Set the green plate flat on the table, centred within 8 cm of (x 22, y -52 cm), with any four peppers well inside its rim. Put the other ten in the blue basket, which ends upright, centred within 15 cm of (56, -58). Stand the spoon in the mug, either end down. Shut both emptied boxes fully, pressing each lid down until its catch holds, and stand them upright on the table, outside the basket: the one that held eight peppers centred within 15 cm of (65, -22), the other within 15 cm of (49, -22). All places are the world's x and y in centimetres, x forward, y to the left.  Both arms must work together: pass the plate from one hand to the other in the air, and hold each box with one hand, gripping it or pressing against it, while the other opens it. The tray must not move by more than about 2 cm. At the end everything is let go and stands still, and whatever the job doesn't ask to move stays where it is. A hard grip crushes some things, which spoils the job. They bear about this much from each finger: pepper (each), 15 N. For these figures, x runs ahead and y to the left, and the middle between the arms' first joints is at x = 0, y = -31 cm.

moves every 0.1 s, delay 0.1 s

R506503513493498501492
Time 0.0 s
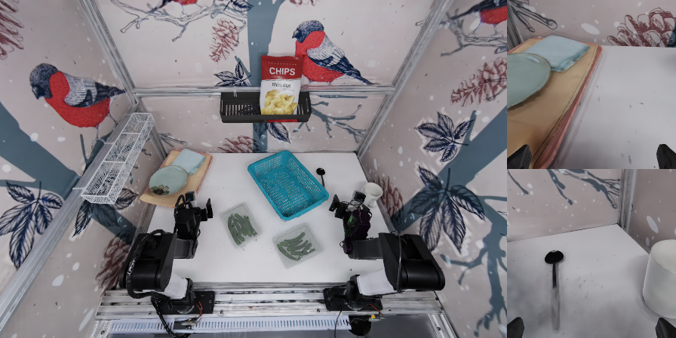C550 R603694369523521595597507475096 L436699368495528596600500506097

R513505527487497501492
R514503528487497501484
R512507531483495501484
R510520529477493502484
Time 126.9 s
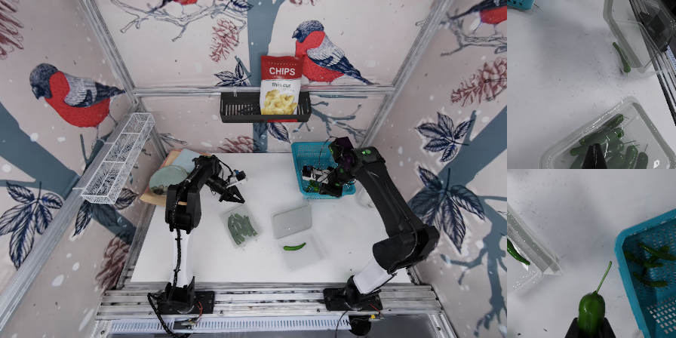C550 R565665359479596519534489593012 L489693363580552469491459409000

R511512529
R511513532500501500500
R515514541
R512515530
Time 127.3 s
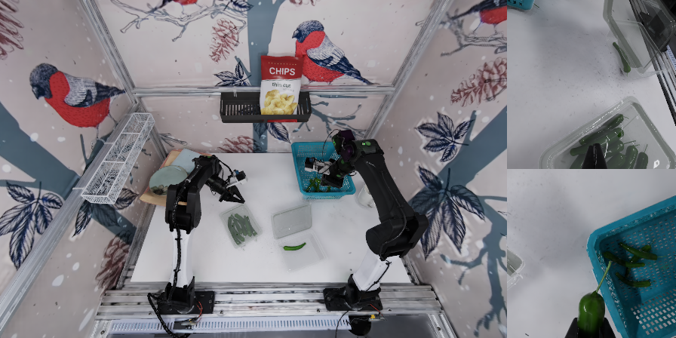C550 R569666370479596521536488593012 L489693363580552469491459409000

R510523527497501500500
R509531524495501500500
R511537530495502500500
R509531525496502501500
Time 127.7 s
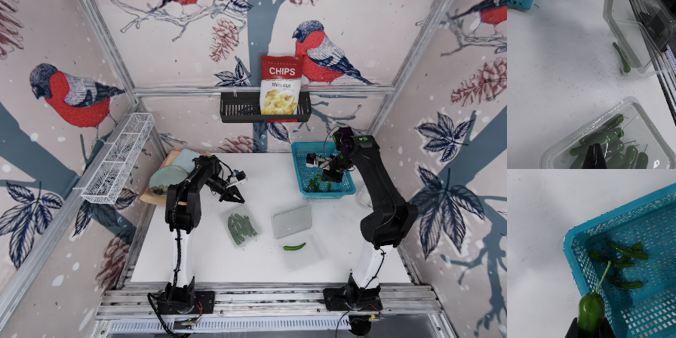C550 R572671378480596519537490592012 L489693363580552469491459409000

R509533523496502500500
R508533524497501500500
R509539528496501500500
R508535522496501500500
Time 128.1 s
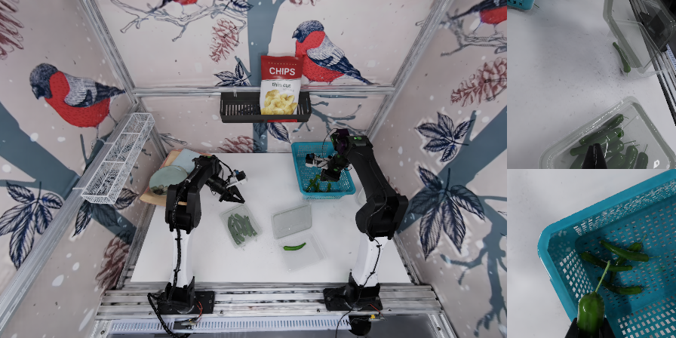C550 R574679384481597515538493592012 L489693363580552469491459409000

R509537521495502500500
R509537522495502500500
R510542526495502500500
R509537518495501500500
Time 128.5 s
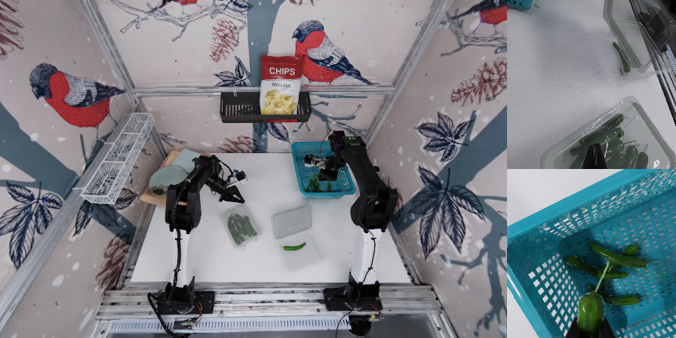C550 R577690392482598512540496592012 L489693363580552469491459409000

R507541511495501500500
R505543508497501500500
R504541507497501500500
R504552504496501500500
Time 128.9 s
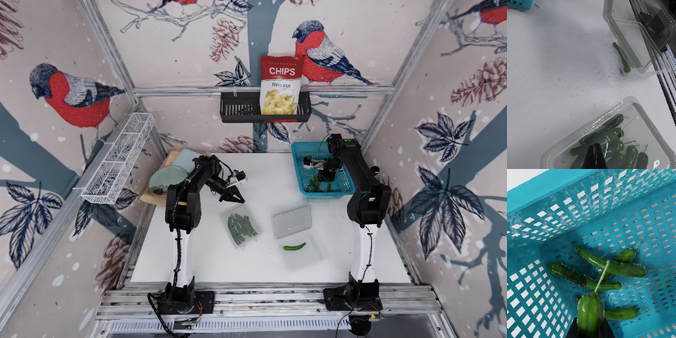C550 R578697395482598510540498592012 L489693363580552469491459409000

R504556503497501500500
R504549501
R504535502498501500512
R504521505500501500512
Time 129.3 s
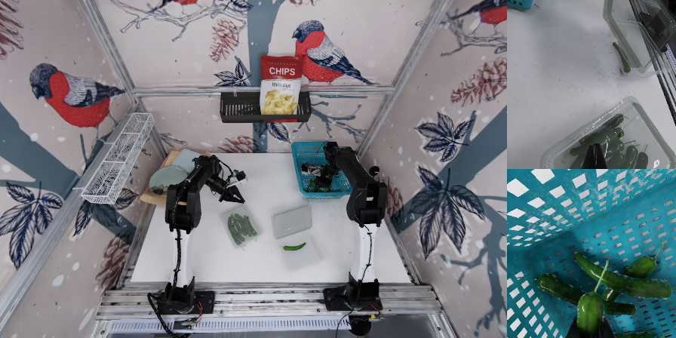C550 R578709395482598508540500592016 L489693363580552469491459409000

R504518502499501500507
R504519498
R504496496497500501500
R504473495498500501500
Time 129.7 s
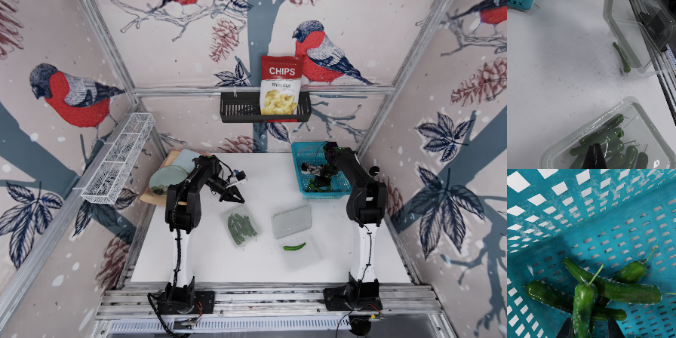C550 R578709397482598511540497592023 L489693363580552469491459409000

R504450495502498501500
R504440491504496501500
R506454473500493501500
R508463460498491501500
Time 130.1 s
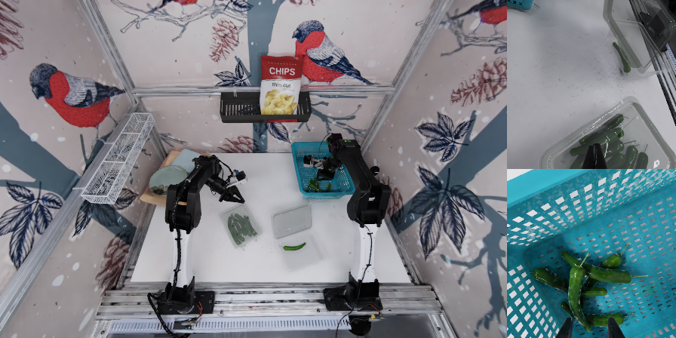C550 R578695398482597516537492592023 L489693363580552469491459409000

R509474453496490501500
R509488450494489501500
R509499450493489501500
R509505449492489501500
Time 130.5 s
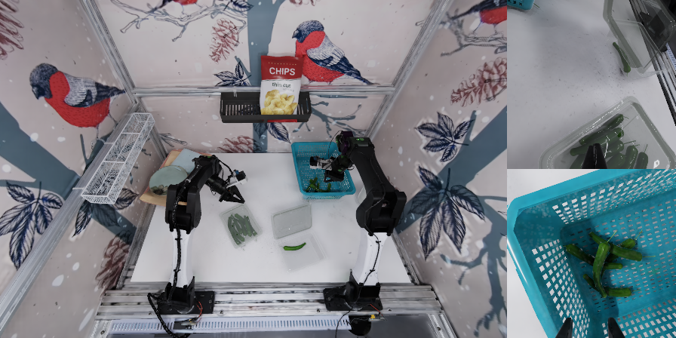C550 R581685386480597514528493596023 L489693363580552469491459409000

R507505464494492501500
R504503464496492501500
R501503460496491501500
R500504451496490501500
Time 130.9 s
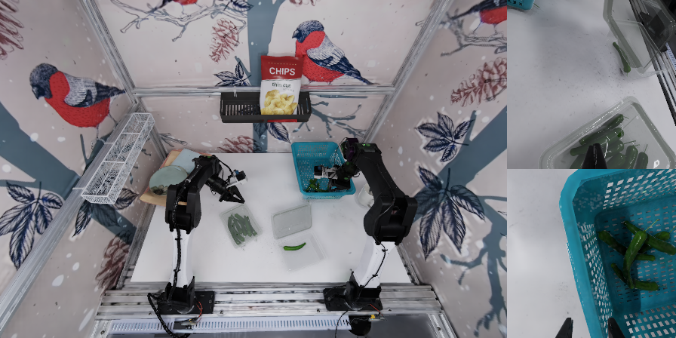C550 R583685374479598506520498598023 L489693363580552469491459409000

R501501467498493501500
R498501468499493502500
R495504465499493502500
R492507454497492502500
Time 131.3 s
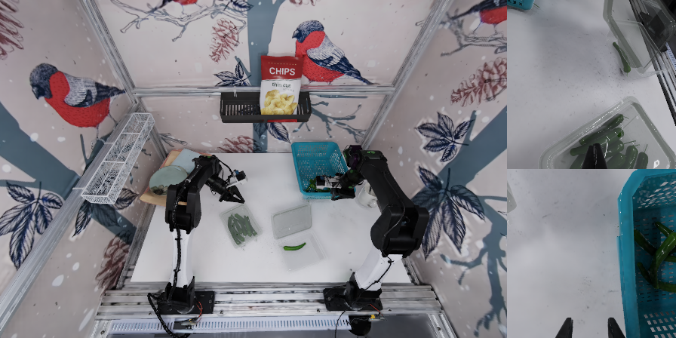C550 R583685360479598503511500599023 L489693363580552469491459409000

R493503467499494501500
R490502469499494501500
R486505466499493502500
R482508455497491502500
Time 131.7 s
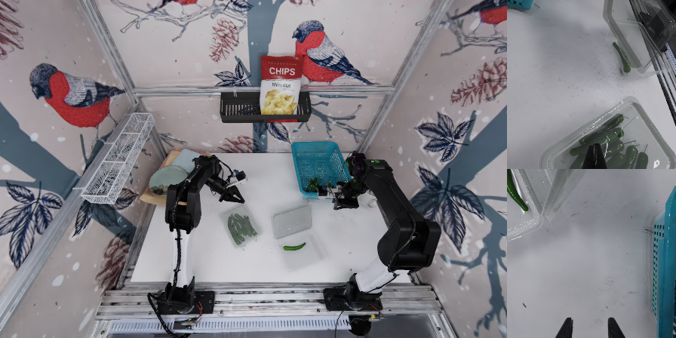C550 R581684351478598502506499600023 L489693363580552469491459409000

R486505467498493502500
R482504470499493501500
R478506468497493501500
R473508459496492501500
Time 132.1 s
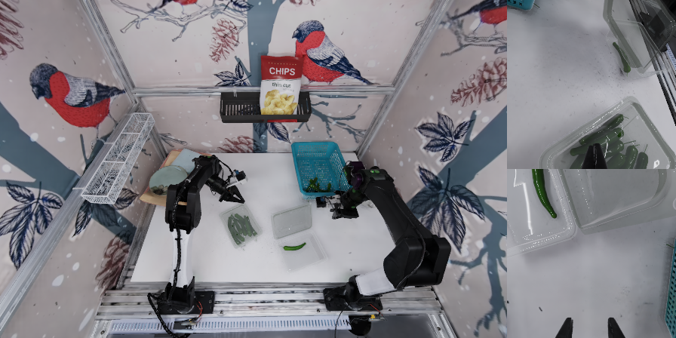C550 R577684341477597502497498600023 L489693363580552469491459409000

R482505469497495501500
R481506470497496501500
R478507469496496501500
R474509464495495501500
